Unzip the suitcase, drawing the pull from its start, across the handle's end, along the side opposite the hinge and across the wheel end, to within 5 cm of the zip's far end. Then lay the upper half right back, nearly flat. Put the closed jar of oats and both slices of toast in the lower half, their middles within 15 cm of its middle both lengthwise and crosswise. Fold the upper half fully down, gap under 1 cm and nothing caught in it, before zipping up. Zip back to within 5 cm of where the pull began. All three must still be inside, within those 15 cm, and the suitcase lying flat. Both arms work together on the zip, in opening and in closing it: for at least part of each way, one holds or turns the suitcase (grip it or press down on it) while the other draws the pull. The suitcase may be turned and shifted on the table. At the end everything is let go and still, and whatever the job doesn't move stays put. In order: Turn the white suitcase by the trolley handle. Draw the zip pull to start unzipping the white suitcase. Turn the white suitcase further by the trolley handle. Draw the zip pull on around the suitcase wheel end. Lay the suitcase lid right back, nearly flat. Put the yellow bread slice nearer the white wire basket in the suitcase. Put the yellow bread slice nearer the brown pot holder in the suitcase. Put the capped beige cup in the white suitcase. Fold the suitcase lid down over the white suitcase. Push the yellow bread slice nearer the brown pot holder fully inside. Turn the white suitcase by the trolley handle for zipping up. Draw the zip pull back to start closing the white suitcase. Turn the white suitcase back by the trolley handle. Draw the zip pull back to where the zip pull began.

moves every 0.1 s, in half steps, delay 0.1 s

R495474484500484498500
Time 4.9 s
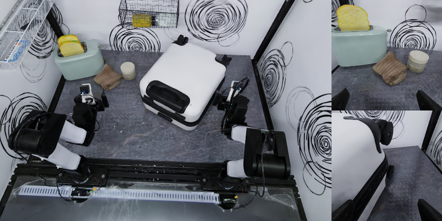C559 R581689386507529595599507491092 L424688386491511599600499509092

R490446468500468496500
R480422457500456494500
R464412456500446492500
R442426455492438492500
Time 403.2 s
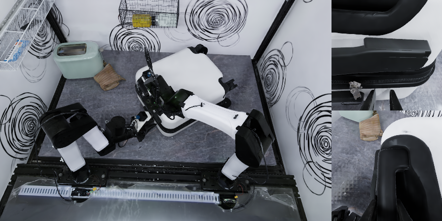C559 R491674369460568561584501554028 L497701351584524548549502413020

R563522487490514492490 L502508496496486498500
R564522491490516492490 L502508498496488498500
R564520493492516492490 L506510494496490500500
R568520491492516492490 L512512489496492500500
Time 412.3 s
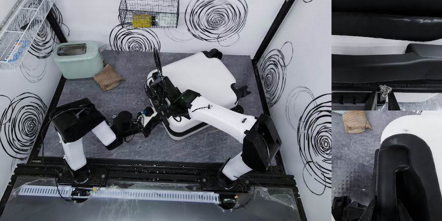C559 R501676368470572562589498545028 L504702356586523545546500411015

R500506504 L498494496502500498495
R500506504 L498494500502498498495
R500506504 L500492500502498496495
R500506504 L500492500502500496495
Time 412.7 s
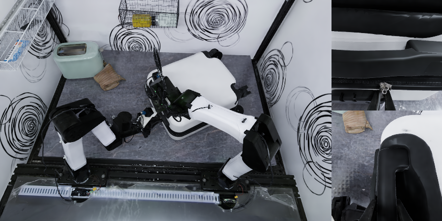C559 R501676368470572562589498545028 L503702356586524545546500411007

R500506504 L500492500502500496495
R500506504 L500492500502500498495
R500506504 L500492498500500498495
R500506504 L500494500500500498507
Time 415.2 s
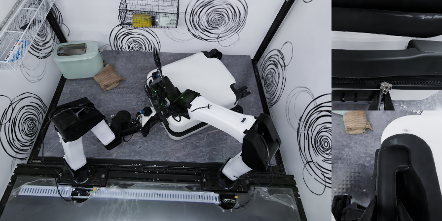C559 R500676368470572562590499545028 L502702357587523543545500411006

R504504502 L482496537502492498500
R504506502 L480496541502492500500
R504506500 L478496545502490500500
R506506500 L480498547502488500500
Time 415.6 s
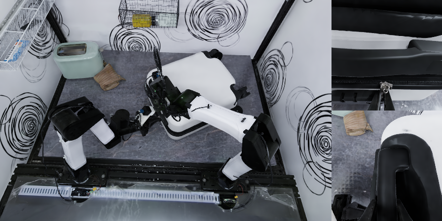C559 R500676369469571563590500544028 L501702357588523541543499410006

R506508498 L482498545502486500500
R506508498494498498490 L482498543502486500500
R506508498494498496490 L482500543502484500500
R506508498494498496490 L484500543502484500500
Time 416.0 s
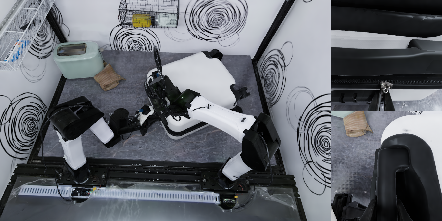C559 R500675369469571563590500543028 L501702358589522540541499409006

R506510496494496496490 L484500541502484500500
R508508496496496498490 L484498541502484500500
R508508496496496496490 L486498541502484500500
R508508496496496496490 L486500539502484500500
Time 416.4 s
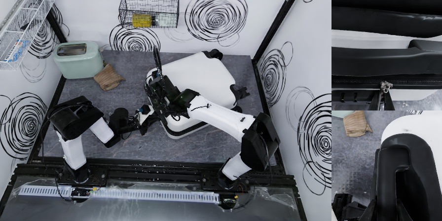C559 R500675369469571563590500543028 L501702358589522540541499409007

R508510496496496496490 L486500539502484500500
R508510494496496496490 L486500539502484500500
R508510494496496496490 L486500539502484500500
R508510496496496496490 L486500539502484500500
R508510496496496496490 L486500539502484500500
R508508496496496496490 L486500539502484500500
R508510494496496496490 L486500539502484500500
R508510496496496496490 L486500539502484500500
R508508496496496496490 L500500500500500500500
R508510496496496496490
R508510494496496496490
R508510496496496496490
R508510496496496496490
R508510496496496496490 L500500500
R508510496496496496490
R508508496496496496490
R508510496496496496490
R508508496496496496490
R508508496496496496490
R508510496496496496490
R508510496496496496490
R508510496496496496490
R508510496496496496490
R508508494496496496490
R508508496496496496490
R508510496496496496490
R508510494496496496490
R508510496496496496490
R508510496496496496490
R508510496496496496490 L502500496
R508510496496496496490 L504500492500498502500
R508508496496496496490 L502498490
R508508496496496496490 L499498488500496502500
R508508496496496496490 L499496486498498502500
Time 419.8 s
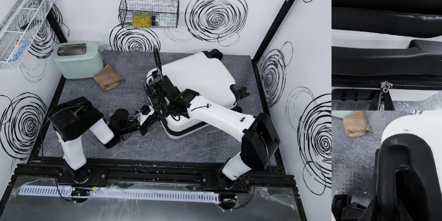C559 R500675369469571563590500543028 L501702358587523543544500410007

R508510496496496496490 L497494484498498502500
R508510496496496496490 L495492484
R508508496496496496490 L495492486
R508510496496496496490 L497492486
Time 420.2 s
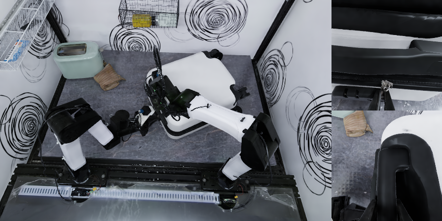C559 R500675369469571563590501543028 L500701358585525547548501412007

R510510496496496496490 L499492486500506498500
R510510496496496496490 L499492484500508498500
R510510496496496496490 L501492484500508498500
R510510496496496496490 L501492484500508498500
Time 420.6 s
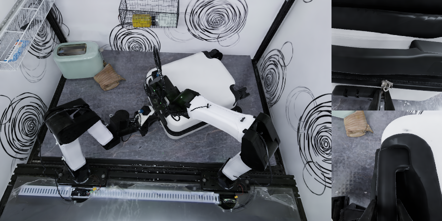C559 R500675369469571563590501543028 L500701358585525547548501412007

R510510496496496496490 L501492486500508498500
R510510496496496496490 L501492486500508498500
R510510496496496496490 L501492486500508498500
R510510496496496496490 L501492486500508498500
R510510496496496496490 L501492486500506496500
R510510496496496496490 L499492486500506498500
R510510496496496496490 L501492486500508496500
R510510496496496496490 L501492486500508496500
R510510496496496496490 L497492486500508498500
R510510496496496496490 L492492490500508498500
R510510496496496496490 L490494492500508498500
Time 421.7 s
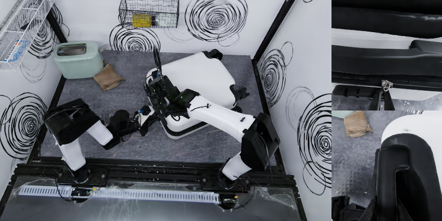C559 R500675369469571563590501543028 L500701358585525547548501412007

R510510496496496496490 L488494495500508498500
R512510495496496496490 L488494501500508498500
R512512495496496494490 L486494505500508498500
R512512495496496494490 L486494509500506498500
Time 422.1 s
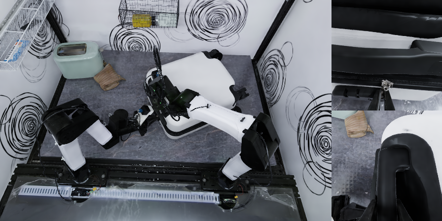C559 R499675369469571563590502543028 L499701358585525546547501412007

R514512495496496494490 L489496513
R516514495496496492490 L490496510
R516514495496496492490 L491496512
R516514495496496492490 L489496519
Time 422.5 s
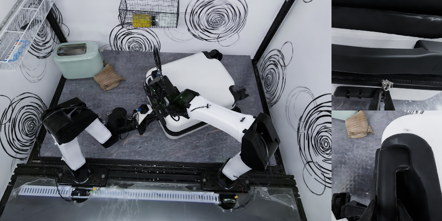C559 R499675369468571563590502543028 L498701359586525544545501411007

R516514495496496492490 L491496516
R516514495496496492490 L491496514
R516514495496496492490 L493496512
R516514495496496492490 L493496512
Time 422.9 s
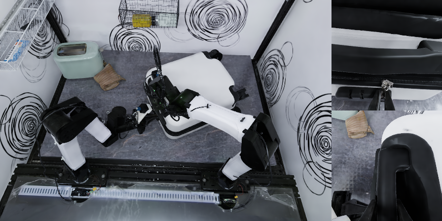C559 R499675369468571563590502543028 L498701359587525543544500410007

R516514497496496492490 L493496512
R516514495496496492490 L493496512
R516514495496496492490 L492498510
R516514495496496492490 L492496510
R516514495496496492490 L492498510
R516514495496496492490 L492498510
R516514495496496492490 L492496510
R516514495496496492490 L492496510
R516514495496496492490 L492496510
R516514497496496492490 L492496510
R514514495496496492490 L489496517
R512514495496496492490 L487496523
R510514496496496492490 L483496529
R510514496496496492490 L482496533
R508514496496496492490 L482498537
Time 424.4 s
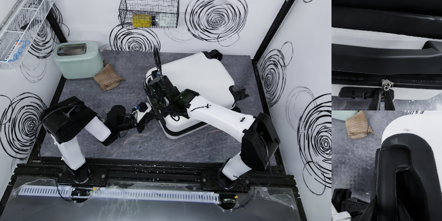C559 R499675369468570563590503543028 L497701361587525542543500410007

R506514496496496492490 L480498541
R508514496496496492490 L484500535500496500507
R508514496496496492490 L484500535
R508514496496496492490 L486500535
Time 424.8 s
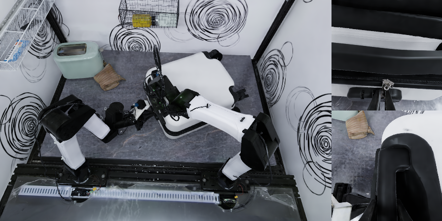C559 R499675369468570563590503543028 L495700364588524542543500410008

R508514496496494492490 L486500535
R508514496496496492490 L486502537
R508514496496496492490 L486502537
R508514496496494492490 L486502537
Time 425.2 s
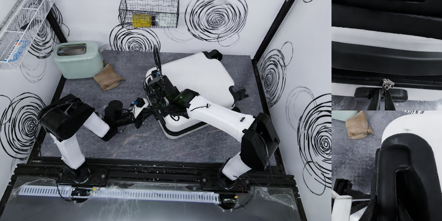C559 R499675369468570563590503543028 L494700366587524542544499410008

R508514496496494492490 L488502533
R508514496496496492490 L489502529
R508514496496496492490 L491504524
R508514496496494492490 L491504524
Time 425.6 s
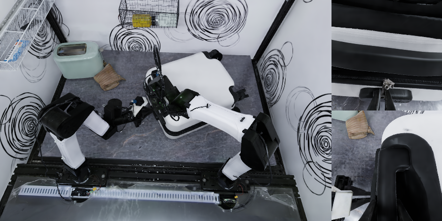C559 R499675369468570563590503543028 L494700367588524542543499410008

R508514496496494492490 L491504524
R508514496496494492490 L491504524
R508514496496496492490 L493504520
R508514496496494492490 L497504514
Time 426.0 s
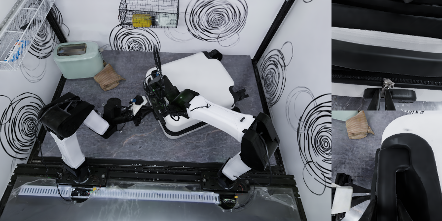C559 R499675369468570563590503543028 L493700369587523542544499410008

R508514496496494492490 L500504506
R508514496496496492490 L502506502
R508514496496494492490 L502506500
R508514496496494492490 L502506500
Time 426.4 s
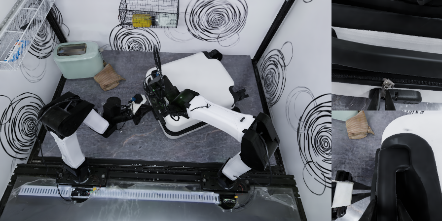C559 R499675369468570563590503543028 L492700370587523544545499411008

R508514496496494492490 L502504498
R508514496496494492490 L502506498
R508514494496494492490 L502506498
R508514496496494492490 L502504498
R508514494496494492490 L502504498
R508514494496494492490 L502506496
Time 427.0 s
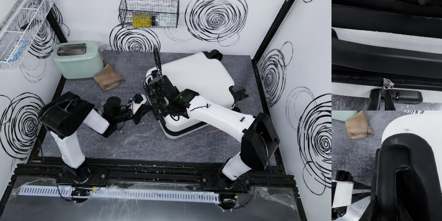C559 R499675369468570563591503542028 L492700371587523544545500411008

R508514494496494492490 L502504496
R508514494496494492490 L502506496
R508514494496494492490 L498504504
R506514494496494492490 L495504512
R508514494496494492490 L489504521
R506514494496494492490 L485504529
R506514492494494492490 L482504533
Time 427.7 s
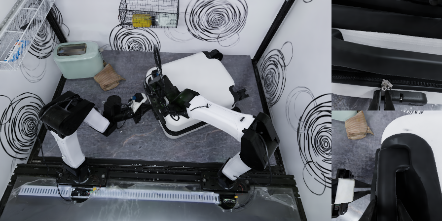C559 R499675370469570564591503542028 L492699373586524545546501411007

R506514492494494492490 L481504531496506500500
R504514490494494492490 L483506531496506500500
R503514488494492492490 L485506525496506500500
R503512488494492492490 L489508517496506500500
